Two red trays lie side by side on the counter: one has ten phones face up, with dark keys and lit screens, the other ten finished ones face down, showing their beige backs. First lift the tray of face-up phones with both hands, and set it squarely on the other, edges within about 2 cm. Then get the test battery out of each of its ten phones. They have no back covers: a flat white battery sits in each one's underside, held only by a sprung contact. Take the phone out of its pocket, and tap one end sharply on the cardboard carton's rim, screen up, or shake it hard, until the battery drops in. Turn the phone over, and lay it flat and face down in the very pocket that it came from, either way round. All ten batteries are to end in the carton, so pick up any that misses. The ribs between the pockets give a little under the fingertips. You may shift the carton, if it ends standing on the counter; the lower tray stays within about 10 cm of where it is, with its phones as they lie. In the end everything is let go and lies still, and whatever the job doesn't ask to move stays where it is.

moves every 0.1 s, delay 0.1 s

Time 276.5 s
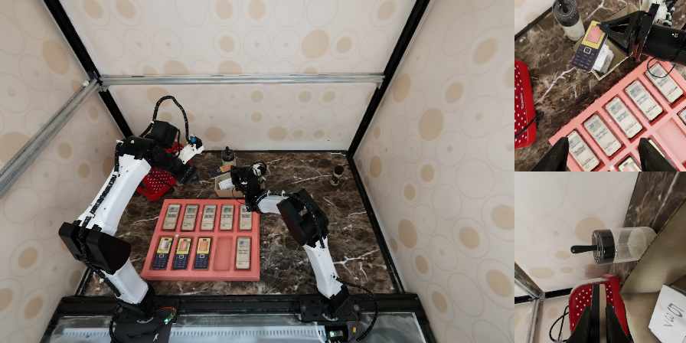C550 R478693411458520589509598482014 L444652379532586540578499438064

R503509498494503506490
R503508498496502502490
R503508499497501501490
R502507499
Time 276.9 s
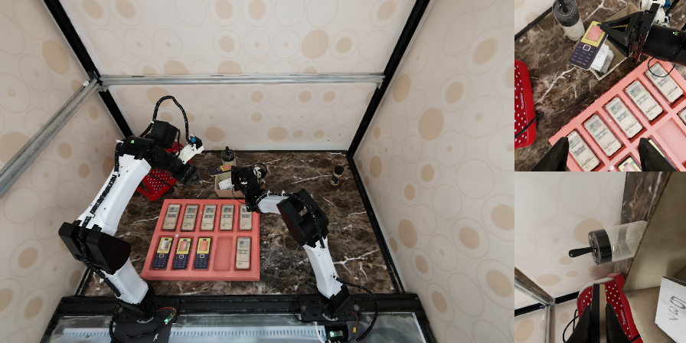C550 R478693411459521589499597477014 L444652379532586540578499438064

R502506498
R501506498
R501506498
R500503499
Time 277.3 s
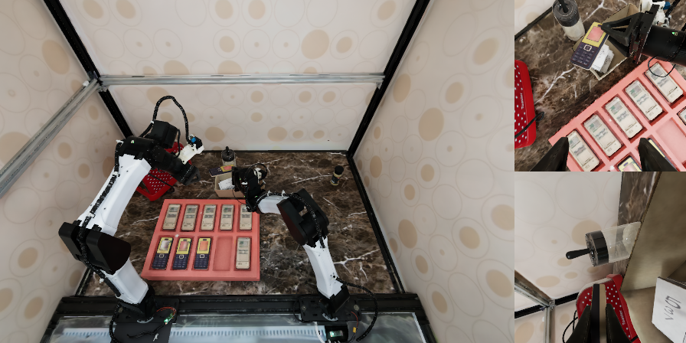C550 R479694410460522589499597476014 L444652379532586540578499438064

hold
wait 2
R495490490504498497490
R491480480507496494490
R487467472510495493490
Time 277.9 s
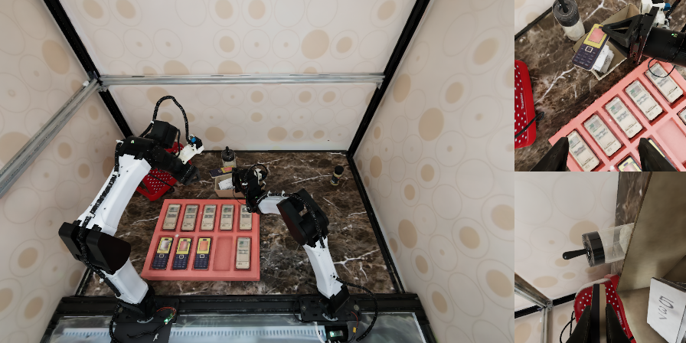C550 R479696409460524588501597475014 L444652379532586540578499438064

R486457478511495496490
R483440477514495498490
R485438475515495498490
R486440470515495496490
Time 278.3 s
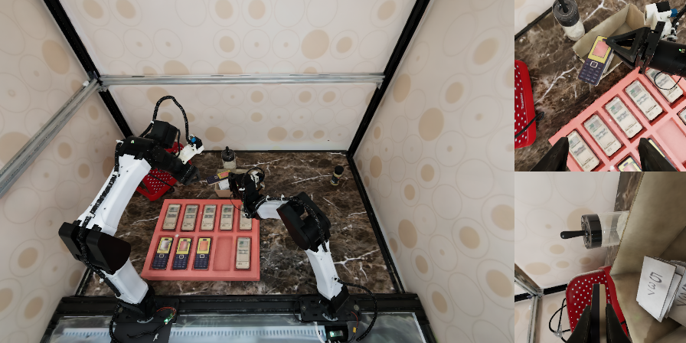C550 R476693402457523587510597480014 L444652379532586540578499438064

R489449476512496498490
R487450474513495497490
R488454471513495496490
R487458467517493493490
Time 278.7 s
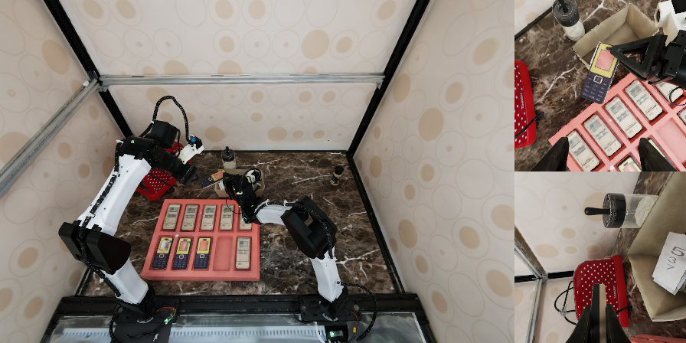C550 R472685394453518586517598488014 L444652379532586540578499438064

R484458466521490491490
R485459468524489490490
R486460469526488489490
R484459466526487489490
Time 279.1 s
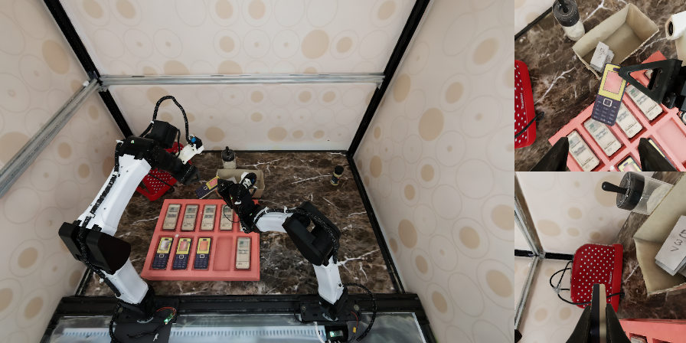C550 R469683385447514584530595503014 L444652379532586540578499438064

R481457462527486490490
R479455459527485490490
R479456458527485490490
R480458458527485490490
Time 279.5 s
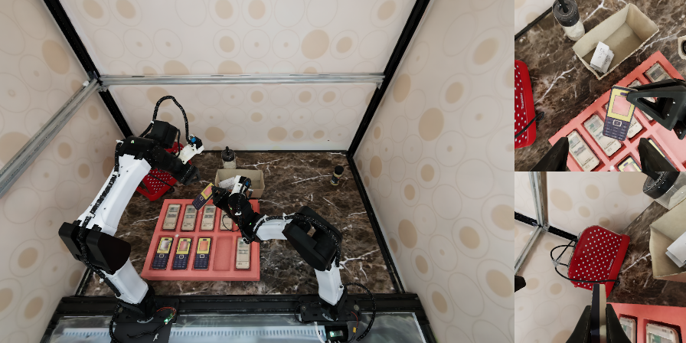C550 R464680376438508578543587525014 L444652379532586540578499438064

R481460458527485490490
R481462458527485490490
R481462458526485490490
R486464469538488479490
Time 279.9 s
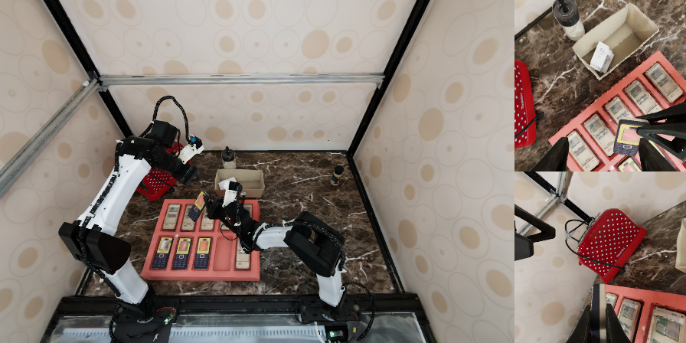C550 R459677365428504569550572548014 L444652379532586540578499438064

R492466481550491468490
R497469490560494460490
R499471493566496455490
R500471493568496453490
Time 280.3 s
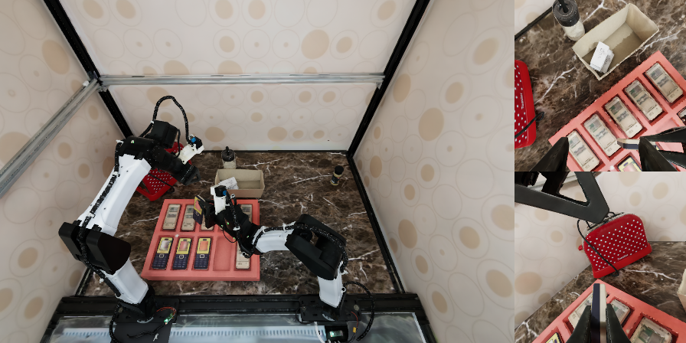C550 R457673361422502563561526574014 L444652379532586540578499438064

R500471493570496452490
R500472493570496451490 L508502494
R499471494570496451490 L516503488
R499471494567496454490 L521504484
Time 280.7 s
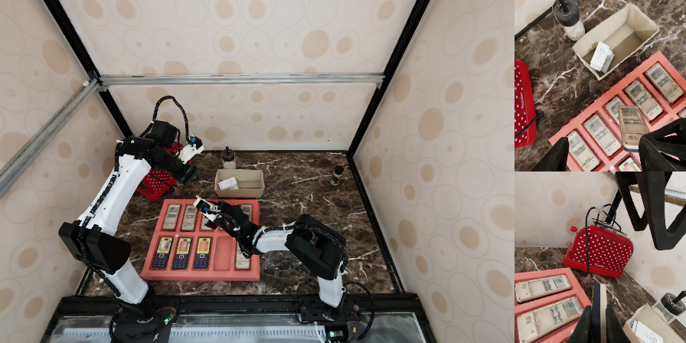C550 R456670360421505561550448569014 L445653379532586540578500438064

R499471494560496460490 L523502482
R499471494552496466490 L518497486503498499500
R499471494537497479490 L510496492503497499500
R500471494531497484490 L508496494503497499500
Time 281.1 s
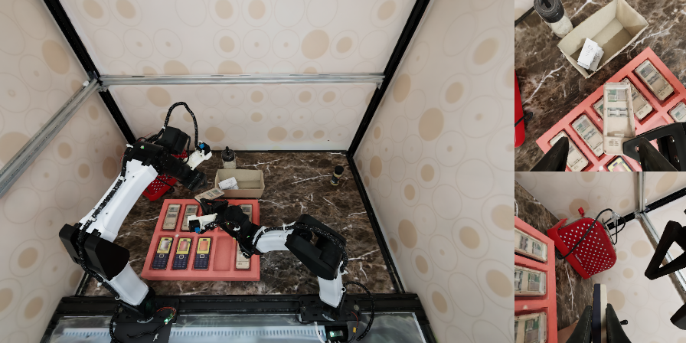C550 R454669358421508561514406531014 L451654374532587538577499437064

R500471494528497487490 L508498494502498499500
R500471494527497488490 L509499492
R500471494525497489490 L510498491
R500471494524497489490 L509498492
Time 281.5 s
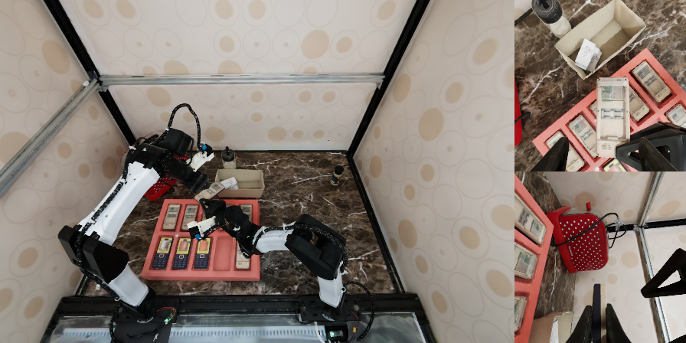C550 R453669357421510561494401508014 L453655373531587539578500437064

R500471494524497490490 L509498492
R500471494520497493490 L507498493
R499472494515497497490 L505497495
R500472494510497501490 L503497496
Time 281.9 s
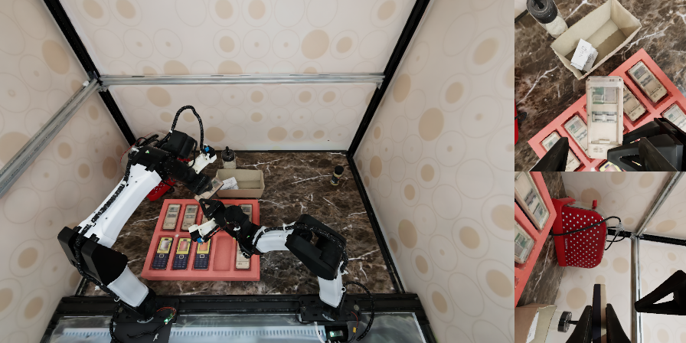C550 R452670356422510562480402491014 L455655371531587539578500437064

R499472494507497504490 L502497497
R500472494505497505490 L502497497
R500472494505498506490 L502497496
R500474495504498506490 L502497497
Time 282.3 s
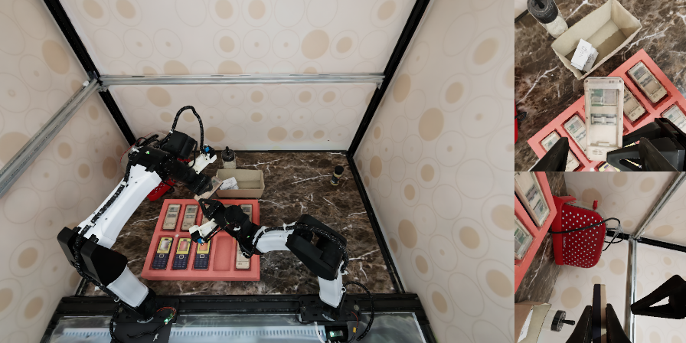C550 R452668356421509561478403486014 L456655371531587539578500438064

R499482496503499504490 L502498498
R498493497
R498500499
R498501499
